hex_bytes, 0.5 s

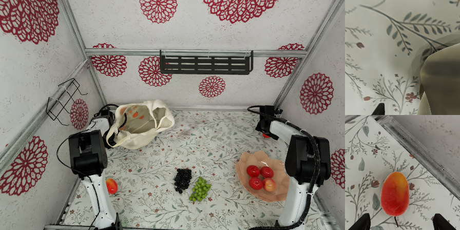R 534 735 592, 55 72 42, 68 -10 -72, 70. L -333 793 546, -5 98 17, 81 -6 58, 39. Camera 818, -1 71 70, 100 1 0

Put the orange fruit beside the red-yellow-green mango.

78D76CAB57A681E86B3DA8087F778A8027F37FD927
